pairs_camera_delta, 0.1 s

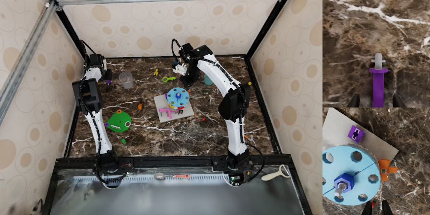R 138 -121 918, -8 40 91, 69 -64 34, 15. L -360 -211 1135, -3 -8 100, 100 -9 2, 42. Camera 923, -2 -47 -88

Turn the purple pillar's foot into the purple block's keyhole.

R: position x=+0 y=+0 z=+0 rotation rx=+0.1 ry=+0.1 rz=+0.0 grip=-1 | L: position x=-1 y=-9 z=+7 rotation rx=+1.9 ry=-0.4 rz=-0.8 grip=+1
